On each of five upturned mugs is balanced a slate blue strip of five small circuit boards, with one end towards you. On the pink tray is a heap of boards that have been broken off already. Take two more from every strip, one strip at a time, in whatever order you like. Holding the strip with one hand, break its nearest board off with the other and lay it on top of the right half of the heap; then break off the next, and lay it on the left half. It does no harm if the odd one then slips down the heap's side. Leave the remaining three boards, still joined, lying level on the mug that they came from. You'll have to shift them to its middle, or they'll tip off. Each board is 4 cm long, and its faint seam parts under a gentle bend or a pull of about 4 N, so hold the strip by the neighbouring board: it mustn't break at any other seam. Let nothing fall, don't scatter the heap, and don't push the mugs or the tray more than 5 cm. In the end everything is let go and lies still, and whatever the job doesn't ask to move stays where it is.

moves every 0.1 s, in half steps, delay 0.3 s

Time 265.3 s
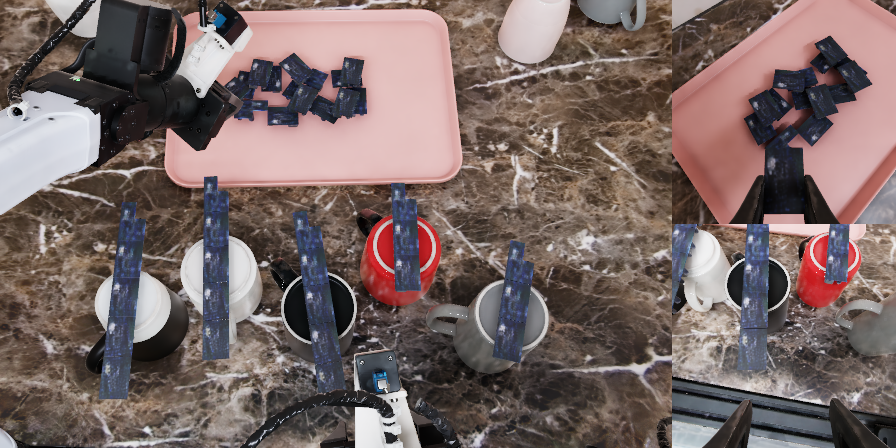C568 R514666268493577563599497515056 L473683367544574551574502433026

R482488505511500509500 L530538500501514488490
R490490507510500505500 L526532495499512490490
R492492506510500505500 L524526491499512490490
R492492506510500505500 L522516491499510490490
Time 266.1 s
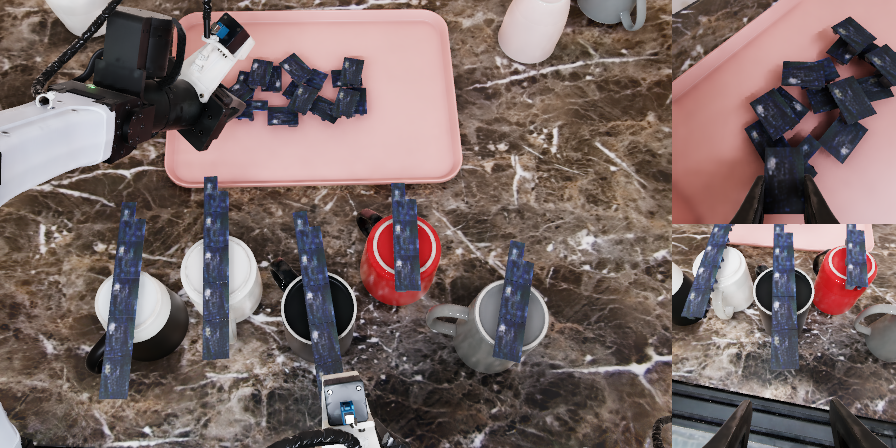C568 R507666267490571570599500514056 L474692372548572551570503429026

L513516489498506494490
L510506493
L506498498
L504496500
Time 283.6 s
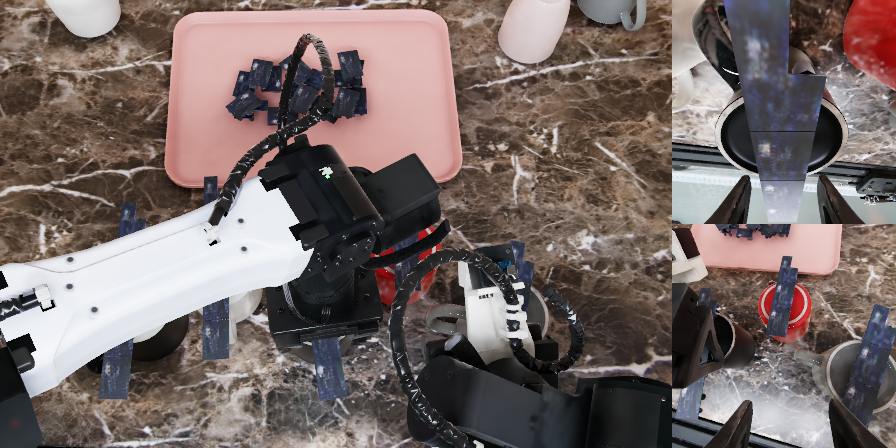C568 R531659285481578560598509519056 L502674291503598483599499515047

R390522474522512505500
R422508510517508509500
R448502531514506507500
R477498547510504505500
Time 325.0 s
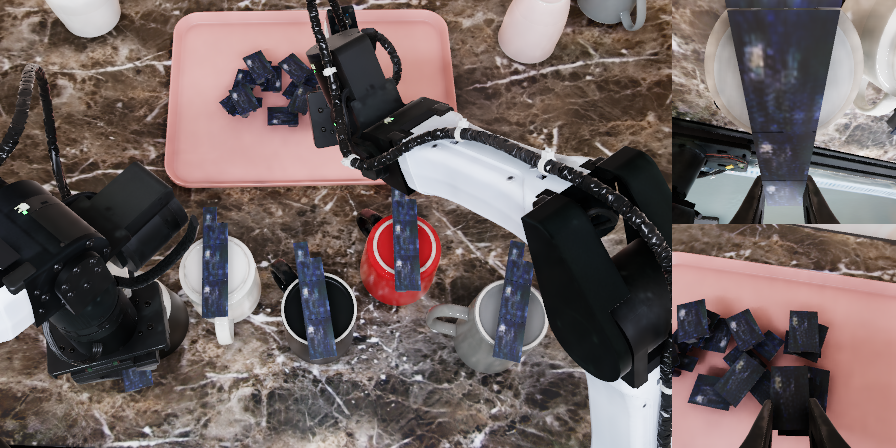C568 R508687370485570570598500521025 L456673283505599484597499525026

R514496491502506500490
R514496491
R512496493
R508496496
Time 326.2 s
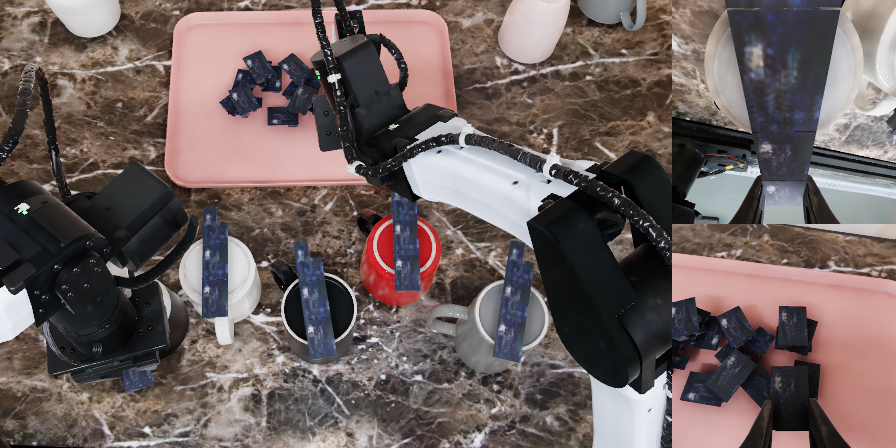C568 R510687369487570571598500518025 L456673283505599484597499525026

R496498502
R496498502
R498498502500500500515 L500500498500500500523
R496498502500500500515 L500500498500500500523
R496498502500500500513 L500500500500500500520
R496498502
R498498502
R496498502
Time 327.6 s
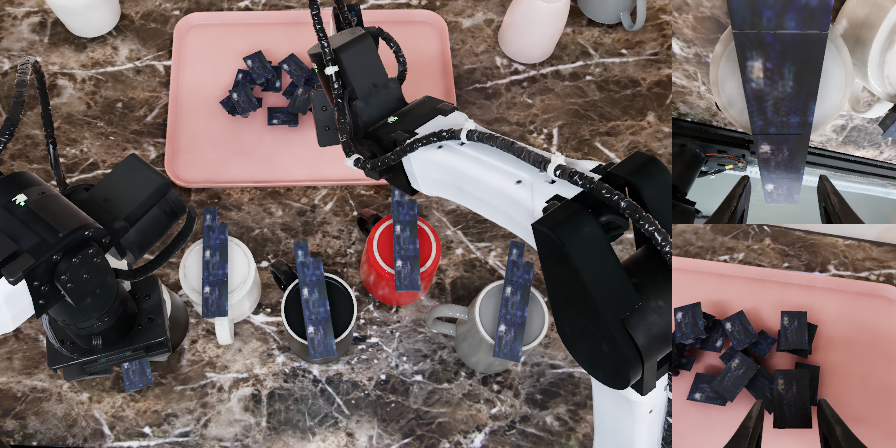C568 R510683369487570570598499518039 L456672286506599484596499527047

R475436349492514494517 L487510525
R469458337492514494517 L493506516
R473484335492514492510 L499502510504504500500
R481504333491514490500 L501502510
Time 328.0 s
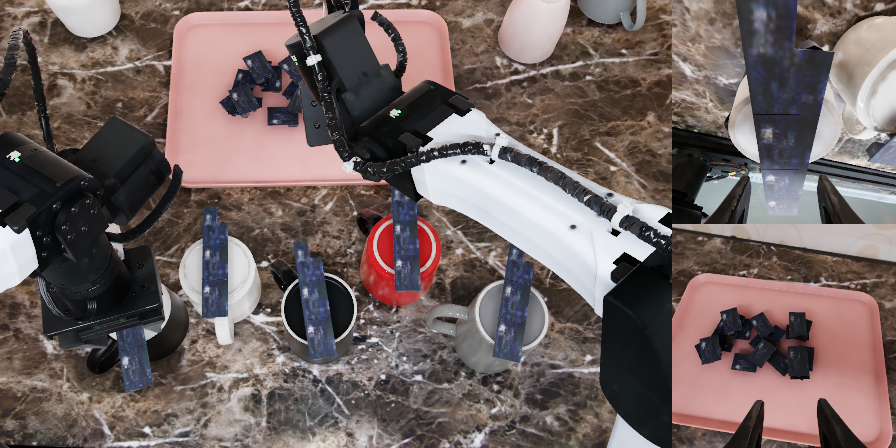C568 R506665356489571570599499516043 L454673292505598482596500528047

R485512335491512488500 L501502510
R487508336493512490500 L501502510
R485500341498510492500 L501502510
R481492345502508494500 L500502508
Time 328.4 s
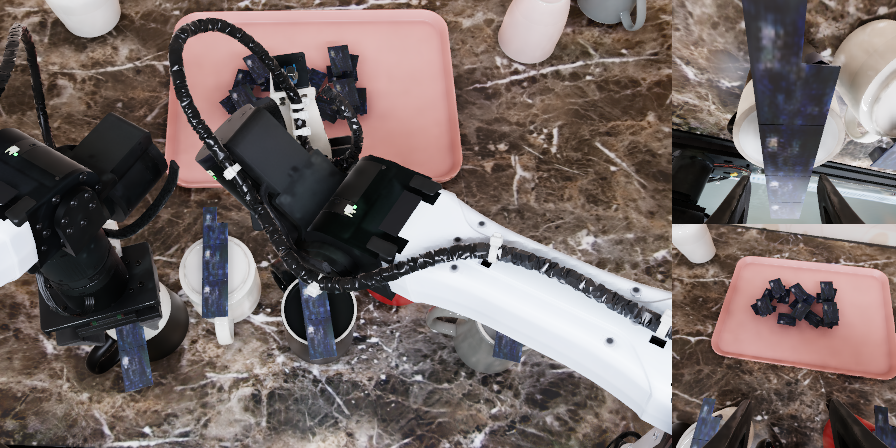C568 R494656329487572569598501517056 L453673292505598482596500527047

R462490352504506500500 L500502506
R446498361506504502500
R421536380508502498500
R404570393508500494500
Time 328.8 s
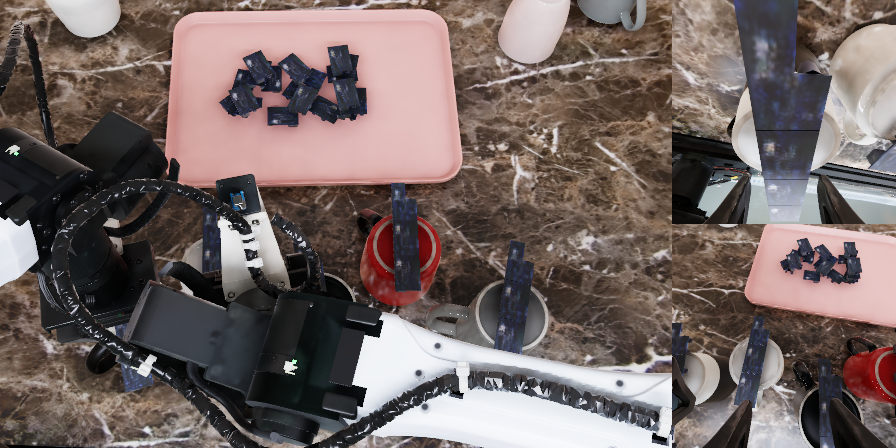C568 R486654299484573566598501522056 L453673293505598483596500526047

R402588429510500491500
R406590459510500491500
R436572502510502491500
R458558532510504493500
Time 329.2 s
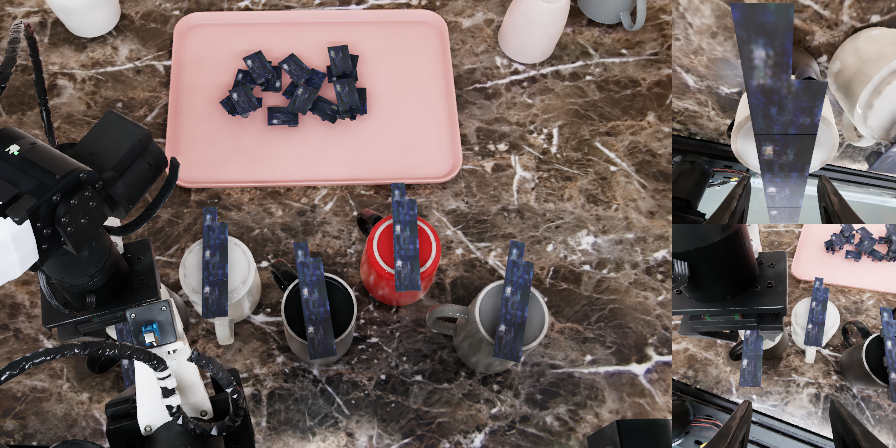C568 R469656276477571566596506527056 L453673294505599484596499526047

R481544549510504493500
R487538559508504494500
R495540556507504490500
R505548550507504486500
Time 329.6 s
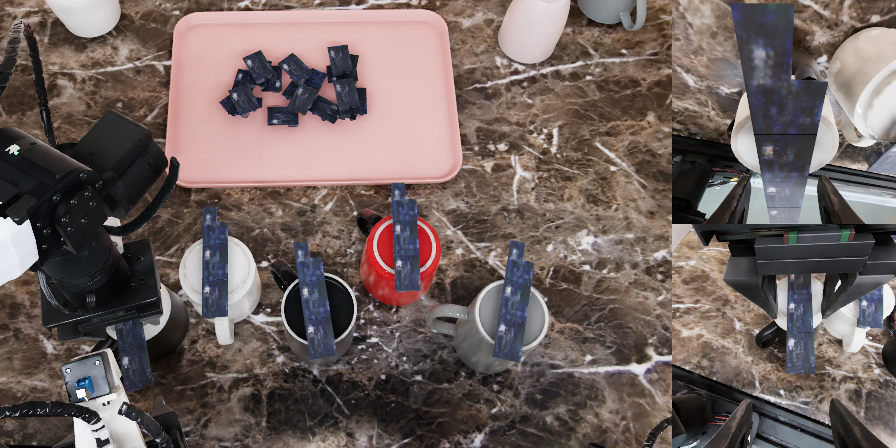C568 R458666272476571567596505528056 L453673294505599484596499526047

R508550534507502484500
R509546522505500484500
R511544515505500484500
R513544513505500484500
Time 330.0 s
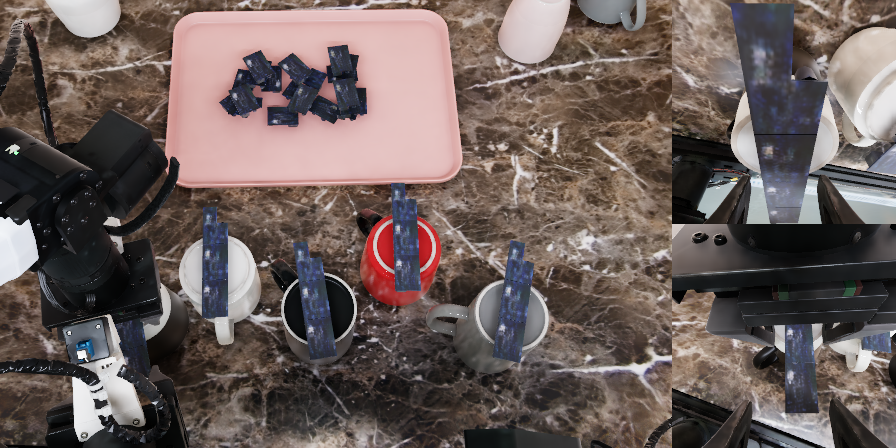C568 R456667279477569568596507526056 L453673294505599484596499526047

R515544513505500484500
R515544513505500482500
R515538513505502484500
R511524509503502490500
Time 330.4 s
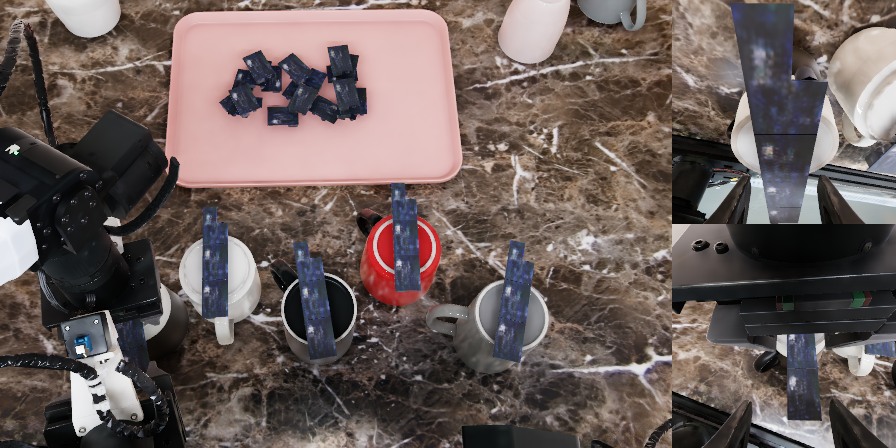C568 R455667280476569568596507526056 L453673294505599484596499526047

R508506506
R504496502
R502494500
R502494500
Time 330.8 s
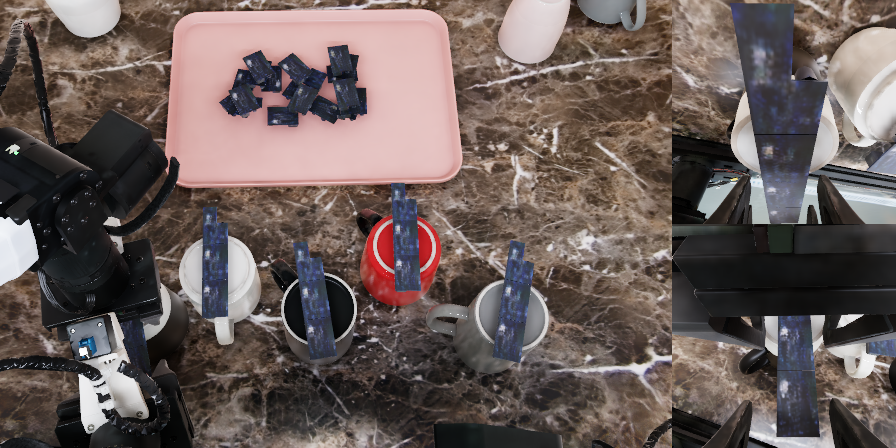C568 R456673281481569569597501526056 L453673294505599484596499526047

R502496500
R500496500
R500496500
R500496500
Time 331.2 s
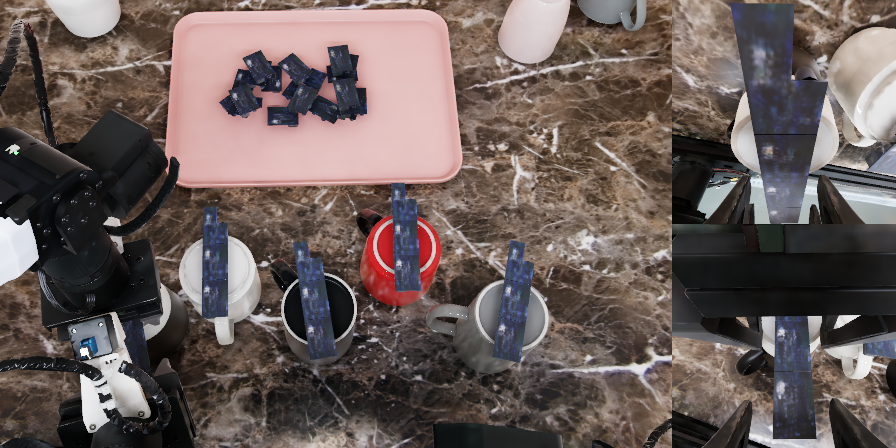C568 R457673282482569570597500526056 L453673294505599484596499526047

R500496500
R500496500
R500496500
R500496500500500502460 L500500498500500500460
R500496500500500502460 L500500498500500500460
R500496500500500502462 L500500498500500500473
R498496498500500502475 L500500498500500500475
R500496498500500502475 L500500498500500500475
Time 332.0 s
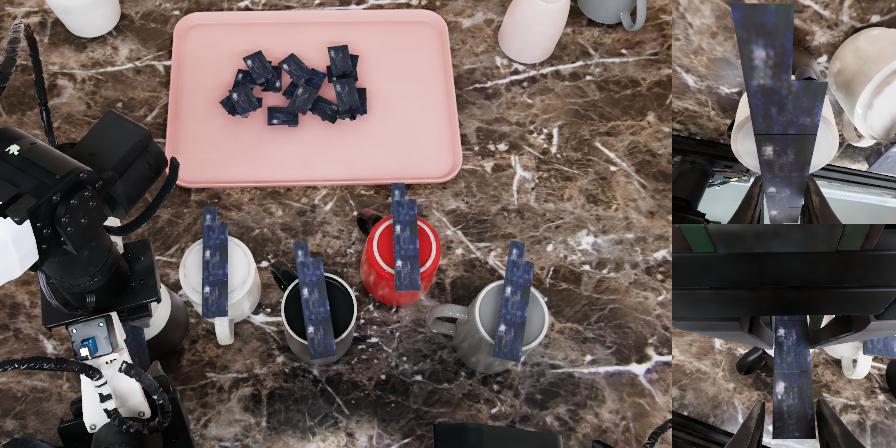C568 R457673282482569570597500526032 L453673294505599484597500526026

R500496498500500500475 L500500498500500500475
R500490498508500504490 L500494498
R500484496518500507490 L500488498
R494468500539502516490 L500484498
R486450507558506527490 L500482498
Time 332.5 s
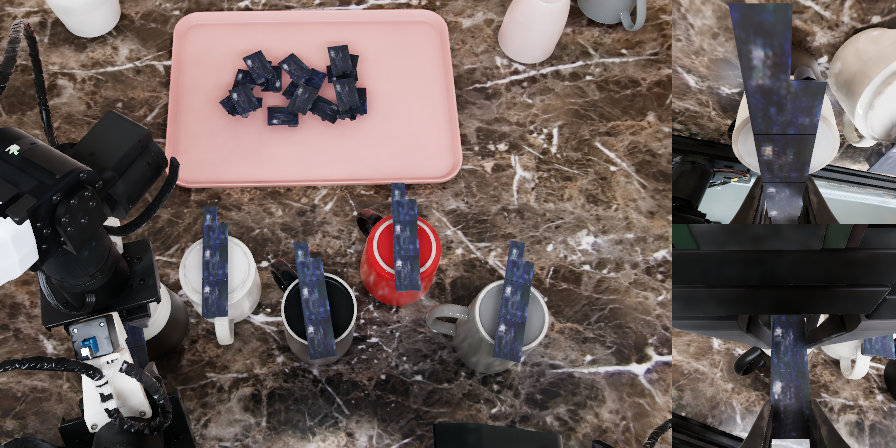C568 R457673282482569570597499525025 L453673294505599484597500526025

R494458496559506525490 L498484496
R503466488555506521490 L498488494
R518464469533504508490 L498492494
R532458456514502497490 L498492494
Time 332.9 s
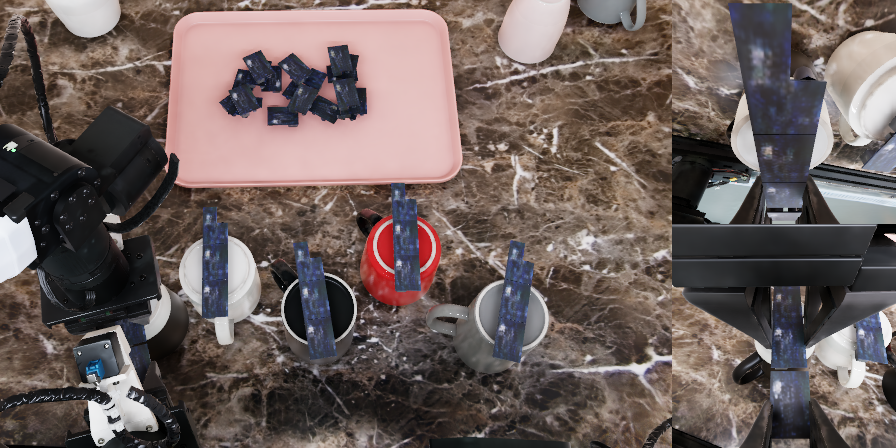C568 R458672282480556581597499525025 L454672294505599485596499526025

R544438459496498496490 L500498498
R552420469486492497490 L500506500
R569406508474484497490 L500508500
R580412540465476492490 L500512500
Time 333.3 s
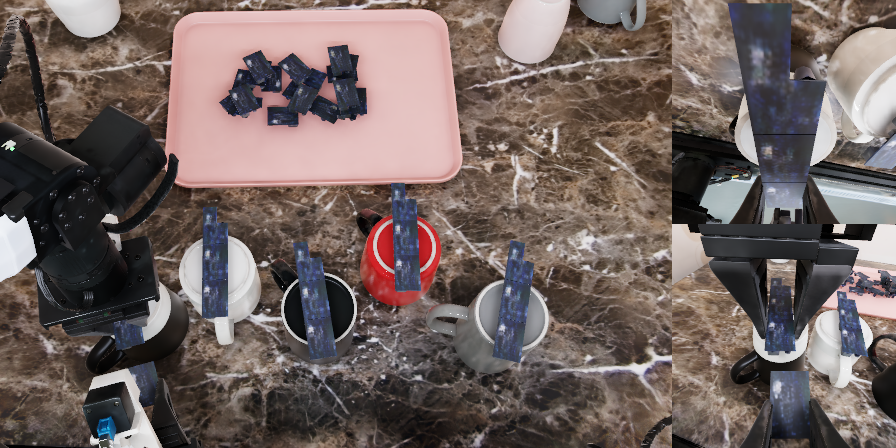C568 R461671277479543588597495526025 L453672294505599484596500526025

R577440588465476490490 L500512500500500498523
R559464623467478490490 L500512500500500498523
R534500640473478491490 L502484502500502498520
R512520644477474491490 L502456502
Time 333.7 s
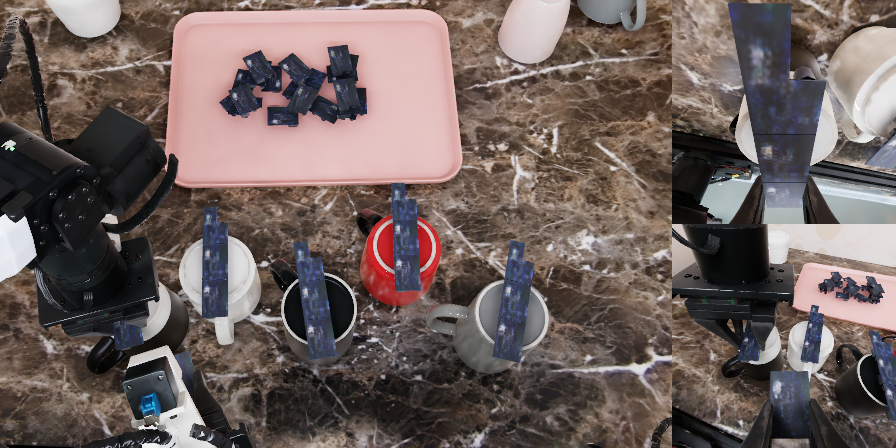C568 R474655280474551582595498531025 L453672293504599483596500526026

R496530644482468495490 L496426500510500505500
R484524647484464499490 L488410497519498513500
R472522650488460503490 L487426491519500513500
R459526653488458503490 L491440490517502509500
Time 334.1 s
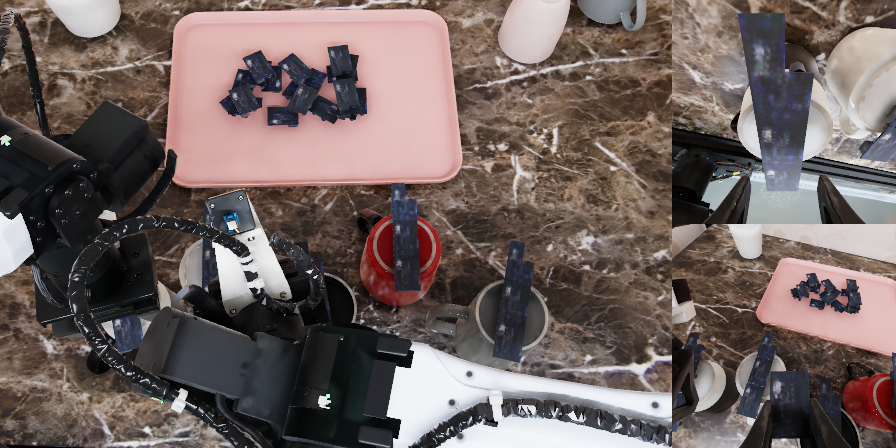C568 R487652307478563575595497530025 L453668294505599485596499526047

R441530658492460502490 L492468492510500507500
R433526662494464504490 L492486496506498506500
R431534660498466508490 L492496498504498504500
R435544660500468508490 L494496500
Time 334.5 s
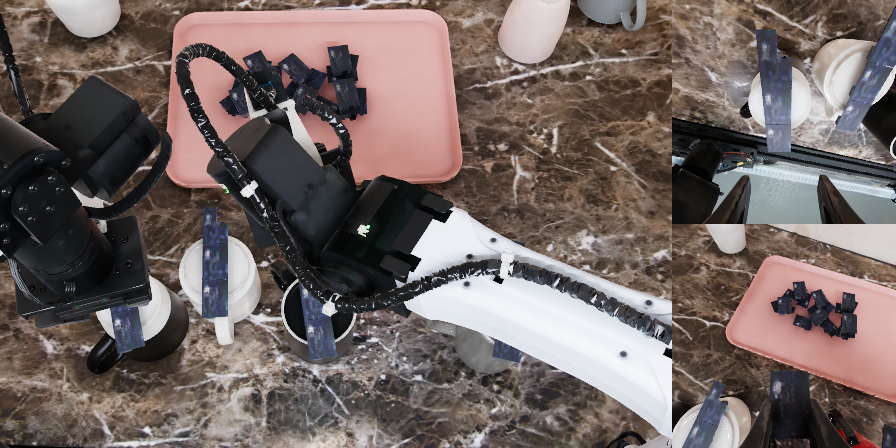C568 R492658334476570568593496537025 L454657294503600494597499525047

R445556653503472510490 L494496500
R448562651507476512490 L496496502
R454564617507480514490 L496496500
R457566591507484512490
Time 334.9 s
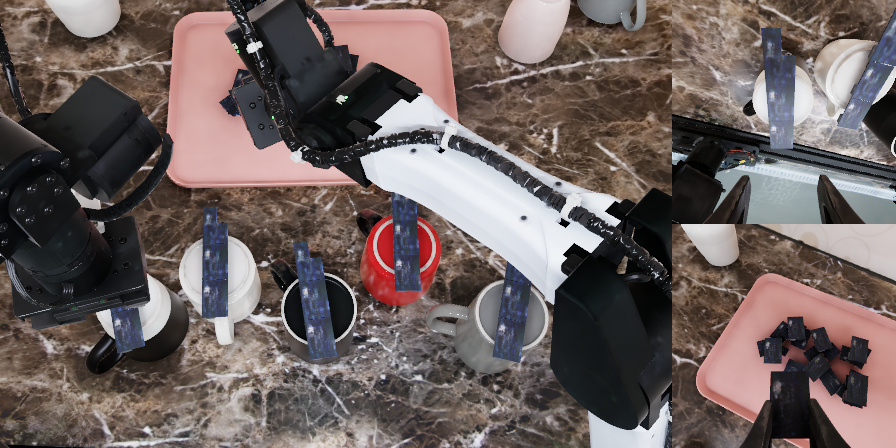C568 R488665362471572563589497545025 L454656294501600494597500526047

R459556550505484512490
R460546530505486512490
R463538514505488510490
R467538510502490508490
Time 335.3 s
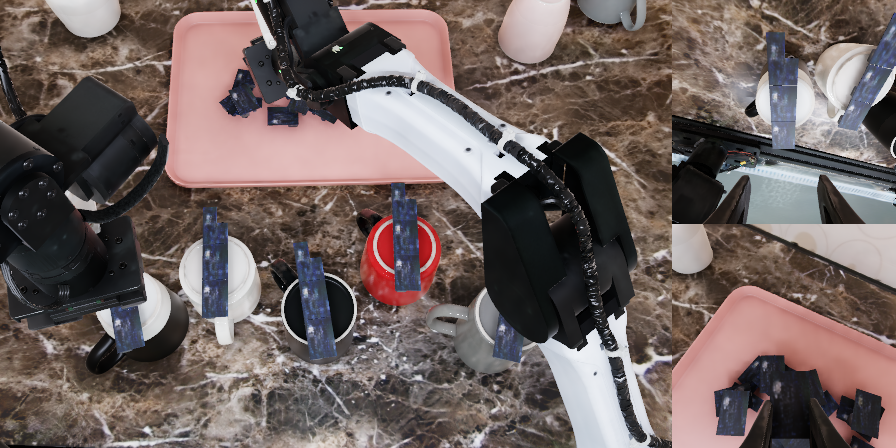C568 R488678380469572563588497547025 L453656294501600496596500526047

R470538506500490508490
R474540501498490506490
R476534501498492506490
R476528501498492506490
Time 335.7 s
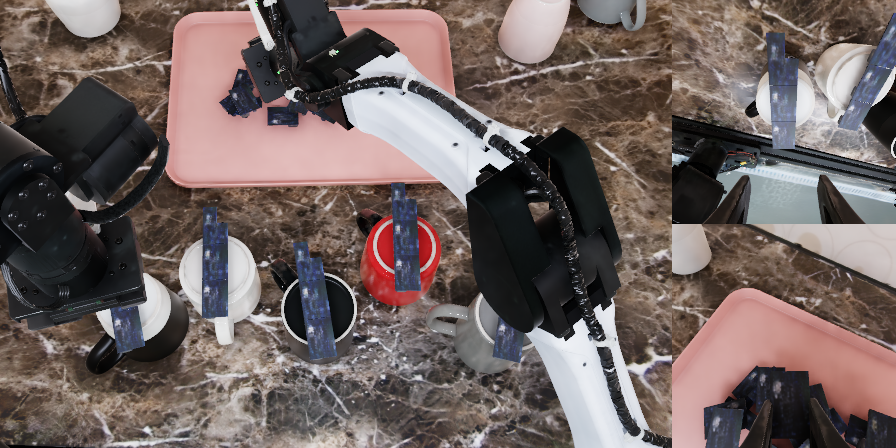C568 R486681383467570563587497548025 L453656294501600496597500526047

R476526501498492506490
R476526501498492506490
R480524501498492504490
R484510501500494504490
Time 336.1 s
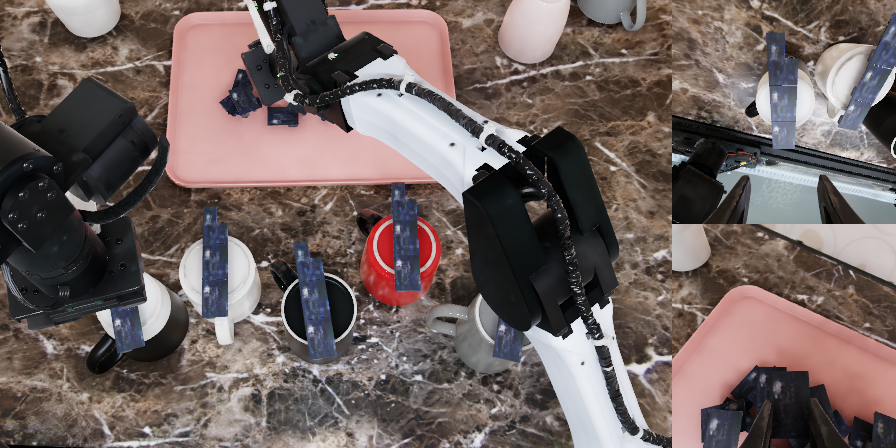C568 R486683383467570563587497549025 L453656294501600496597500526047

R488494503
R492490502
R496492502
R498492502
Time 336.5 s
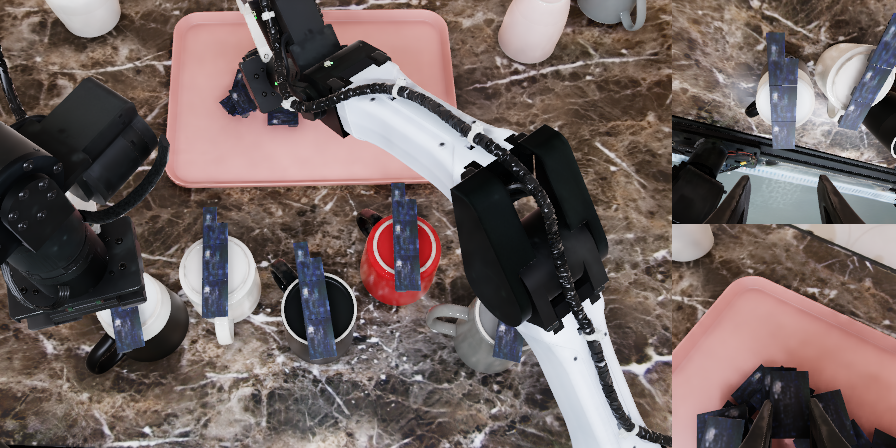C568 R484687383464571561586499551025 L453656294501600496597500526047

R498492502
R498492502
R500494502
hold
hold
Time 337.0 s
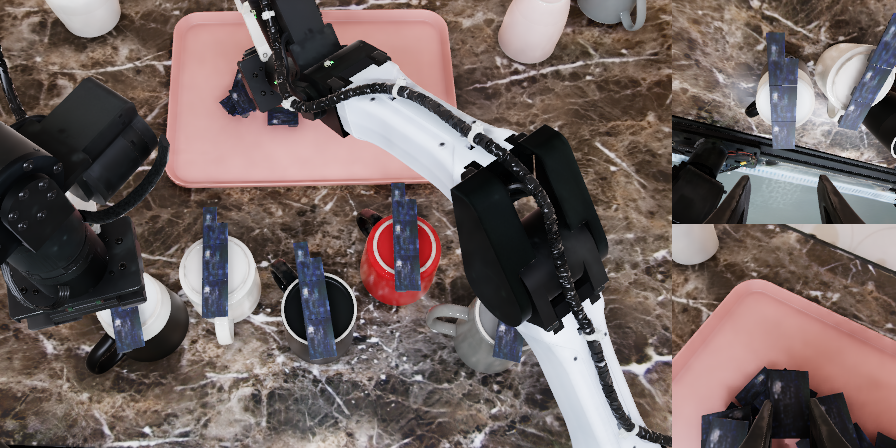C568 R483687383463570561585500552025 L453656294501600496597500526047

hold
R500500498500500500515
R500500498500500500515
R500500498500500500513
hold
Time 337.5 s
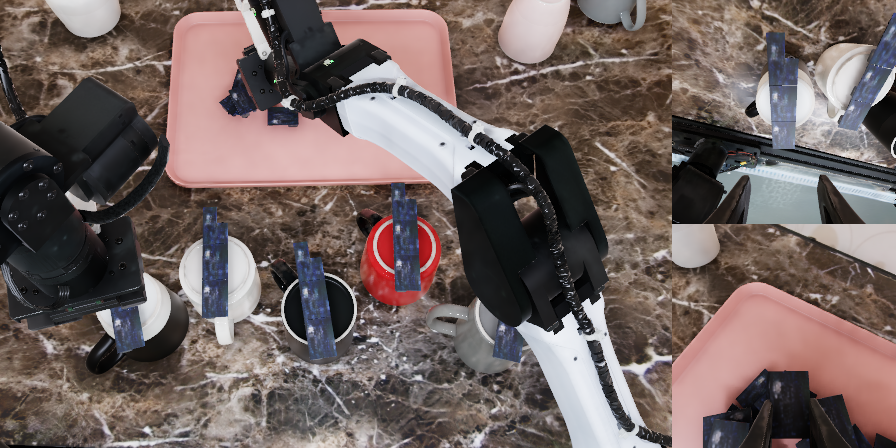C568 R483686383463570561585500552026 L453656294501600496597500526047

hold
hold
R500474498
R502448498
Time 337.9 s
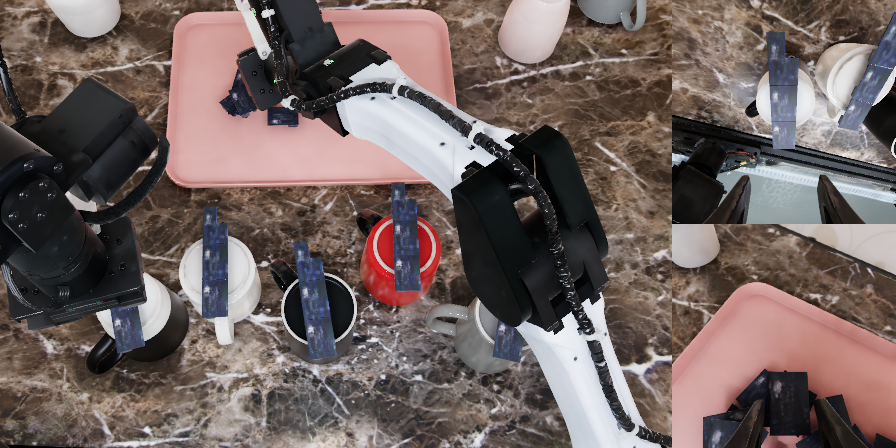C568 R483686383463570561585500552039 L453656294501600496597501526047

R524416491498498498500
R543390486496494498500
R597388483502492502500
R637384486510490507500
R679414484508494506500
R688438487506498504500
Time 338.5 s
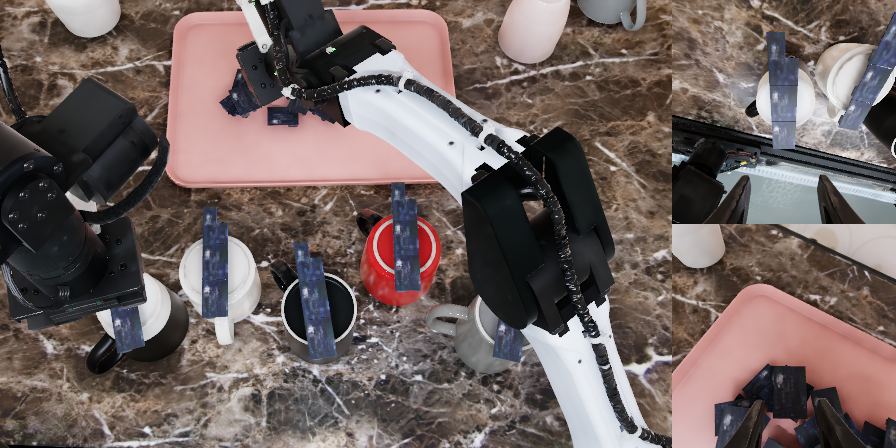C568 R485680381462572559584500554039 L453656294501600496597501526047

R657460485504498502500
R627472481502498502500
R583474483502498502500
R553474485
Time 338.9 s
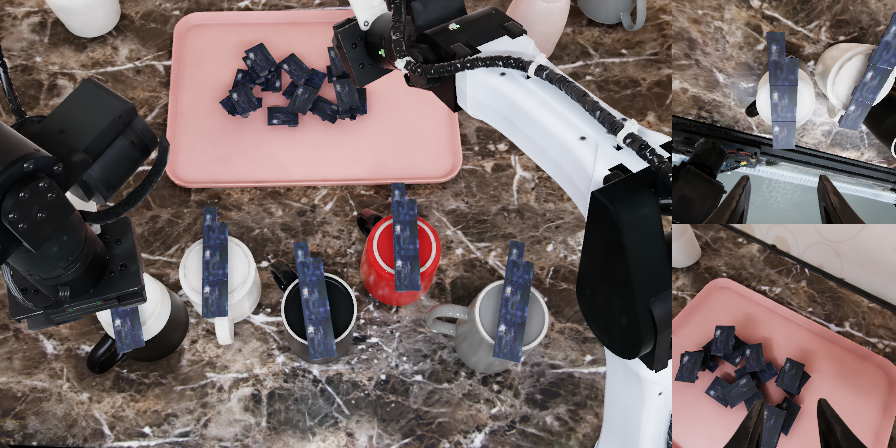C568 R515669380463571560585500552039 L453656294501600496597501526047

R525474489
R513478487
R505480488
R507482490
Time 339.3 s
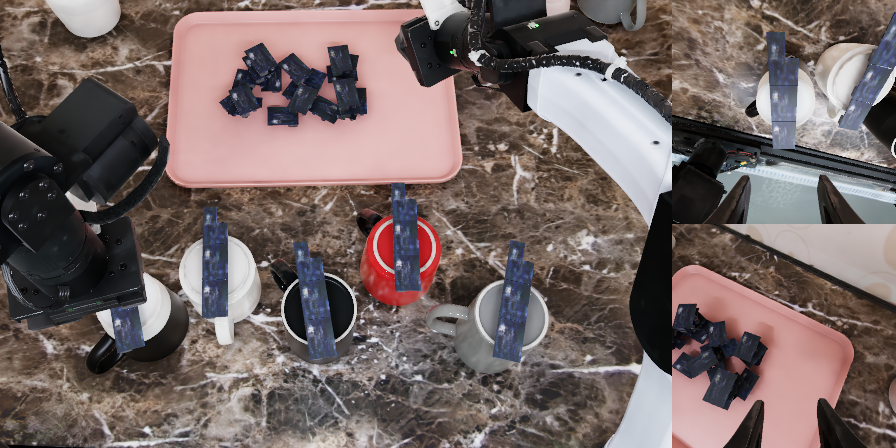C568 R529668379464571561586500551039 L453656294501600496597501526047

R507480490
R508480492
R508480494
R506488496
